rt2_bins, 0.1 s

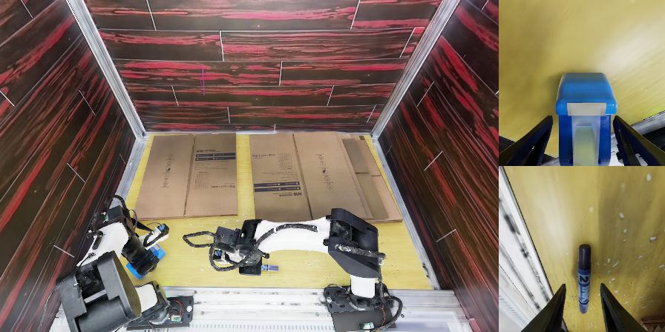R 113 20 38, 0 -1 -100, 99 -13 1, 46. L 154 376 25, -1 0 -100, -71 -71 1, 84. Camera -120 35 874, 61 -3 -79, -6 -100 -1

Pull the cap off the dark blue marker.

0 128 127 124 127 128 128 131 128 128 128 128 128 128 23
